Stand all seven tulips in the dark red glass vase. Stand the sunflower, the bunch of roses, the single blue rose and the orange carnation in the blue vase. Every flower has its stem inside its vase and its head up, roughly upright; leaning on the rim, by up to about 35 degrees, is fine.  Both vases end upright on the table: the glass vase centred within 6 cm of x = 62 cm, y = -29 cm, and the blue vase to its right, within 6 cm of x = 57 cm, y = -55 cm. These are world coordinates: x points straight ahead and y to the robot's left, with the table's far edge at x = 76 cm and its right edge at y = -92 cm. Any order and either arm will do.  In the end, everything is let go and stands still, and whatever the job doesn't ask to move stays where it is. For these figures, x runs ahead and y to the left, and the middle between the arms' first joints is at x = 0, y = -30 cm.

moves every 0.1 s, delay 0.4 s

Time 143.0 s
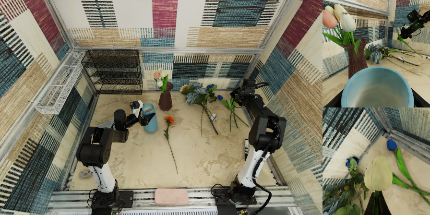C551 R623681424518562577566551444005 L485673388582501558558498418077

R483403470533506487496
R483407469528508489496
R483411470522510491496
R484418472516511493496
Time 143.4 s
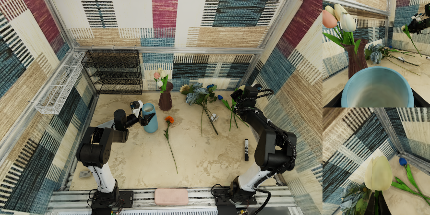C551 R617661414525529593574556463005 L485673388582501558558498418077

R483422478512511494496
R481423481510509495496
R473435487507504497496
R467448493505500498496
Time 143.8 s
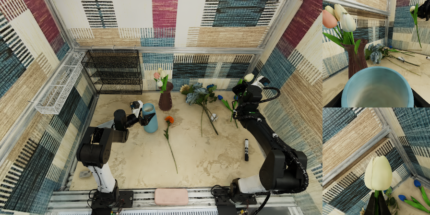C551 R609632404531499595578557475005 L485673388582501558558498418077

R455462504503493498496
R447472514502487498496
R435485527501480498496
R426494535500474499496
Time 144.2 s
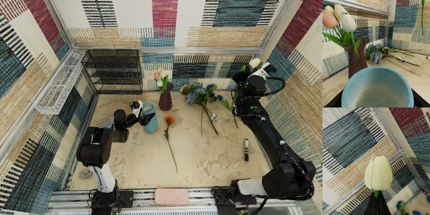C551 R600605399534484592580557480005 L485673388582501558558498418077

R417497539501469499496
R413495538502466500496
R415494535503466501496
R417494532504466502496
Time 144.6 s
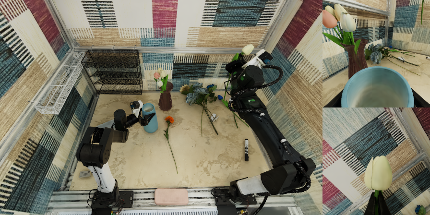C551 R584591400522477595581558495005 L485673388582501558558498418077

R424499528504468502496
R429504526503469503496
R436510523503472503496
R442512520504474504496
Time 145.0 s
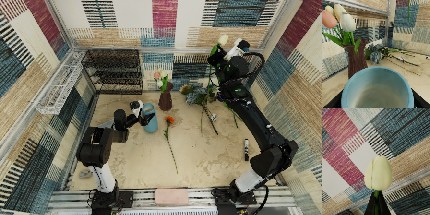C551 R560587412493473596579557521005 L485673388582501558558498418077

R450513516504477505496
R457511513505479505496
R465507509505483506496
R471505506505485506496
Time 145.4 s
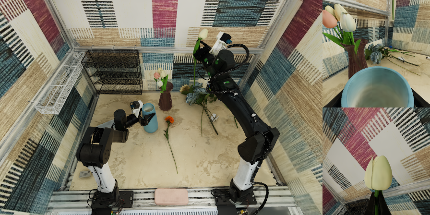C551 R541587420469470590570557543005 L485673388582501558558498418077

R477503504505488505496
R481502503504490504496
R486502503503493503496
R489503502502495503496
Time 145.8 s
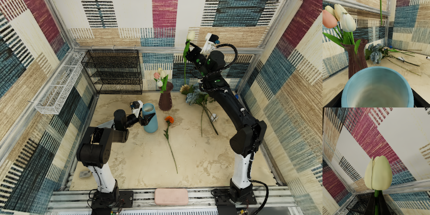C551 R531591425455467583560558555005 L485673388582501558558498418077

R490504502502496502496
R491505503501496502496
R491506503501496502496
R491507504500497502496
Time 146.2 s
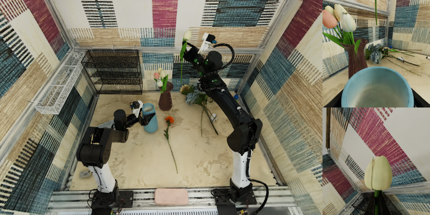C551 R527591425450464579555558561005 L485673388582501558558498418077

R493508504
R495505502
hold
R501497499
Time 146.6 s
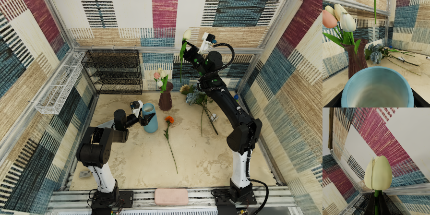C551 R527590425450462578553557562005 L485673388582501558558498418077

R501498499
hold
hold
hold
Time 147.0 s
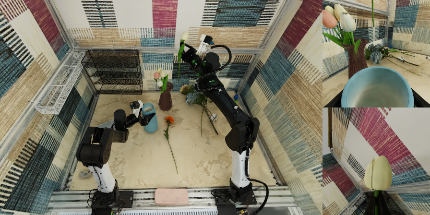C551 R525592426448463577551558563005 L485673388582501558558498418077

hold
R499500502
R497501504499500502496
R492503508498501504496
R487508513497501506496
R482515519495501507496
R482520522494502508496
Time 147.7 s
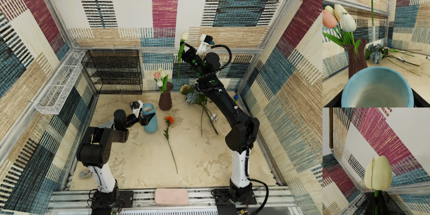C551 R525591426449462577551558563005 L485673388582501558558498418077

R484526523494502507496
R486530521494503506496
R489535518495503504496
R491537515497503502496
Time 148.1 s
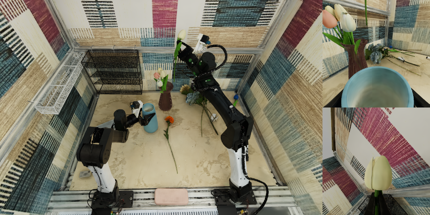C551 R520591428450459576547561564005 L485673388582501558558498418077

R494541512498503501496
R495549511498503500496
R496558510497503499496
R497558507498503499496
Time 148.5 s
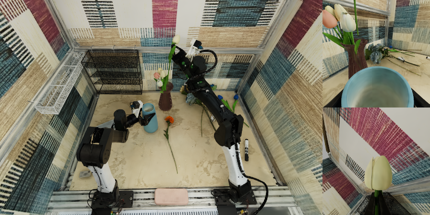C551 R514600433452460578544566561005 L485673388582501558558498418077

R500552503
R502546500502502500496
R503543500503502501496
R503543500503502500496
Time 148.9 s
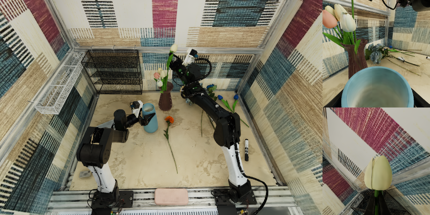C551 R512615436453464580545568558005 L485673388582501558558498418077

R501540502501503499496
R500539504499503497496
R497532506497505494496
R495529507496506492496
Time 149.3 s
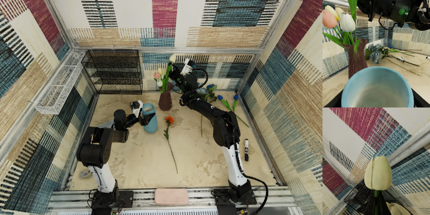C551 R512630436453464581546568557005 L485673388582501558558498418077

R492525508494506490496
R491525511492507488496
R493521511492506489496
R496518510493506490496
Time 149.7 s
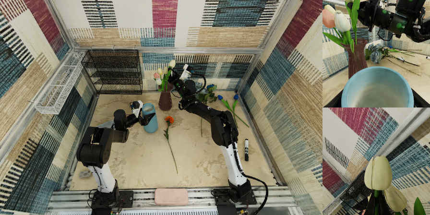C551 R512638437454465581547568556005 L485673388582501558558498418077

R499518508494505492496
R500518507495504493496
R500516506496503494496
R500514505497502495496
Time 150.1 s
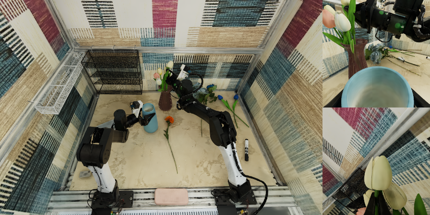C551 R509640438455471584553567552005 L485673388582501558558498418077

R500513505497502496496
R500512504497502496496
R500511504498502497496
R500508503498501498496
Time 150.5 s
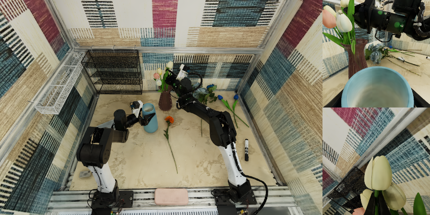C551 R509642439456474586556567549005 L485673388582501558558498418077

R501505502
R502504502
R502503502
R502503501
